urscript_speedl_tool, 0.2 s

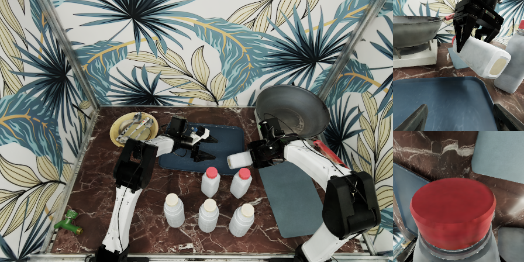R 226 786 473, -27 91 32, 24 39 -89, 48. L 79 800 524, 97 14 -18, -18 -1 -98, 81. Camera 884, 1 79 61, 100 -1 0

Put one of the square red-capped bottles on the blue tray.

speedl(in_tool([-0.018, -0.009, 0.007, 0.22, 0.00, -0.49]), a=5) # right
rq_move(242) # right
speedl(in_tool([0.000, 0.000, 0.000, 0.00, 0.00, 0.00]), a=5) # left
rq_move(27) # left
